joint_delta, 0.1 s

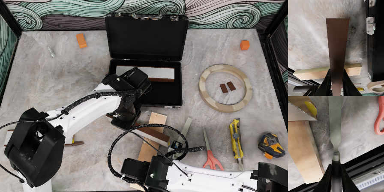R joints 74 98 60 -58 9 99, 101 -61 46, 15 -14 -98, -43 -90 7, 20. L joints -39 113 85 -60 6 -103, 278 52 64, -4 -10 -99, 90 -44 1, 22. Camera -1 7 840, 45 0 -89, 0 -100 0

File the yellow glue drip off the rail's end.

R503496516486513504480 L499504499500494499478
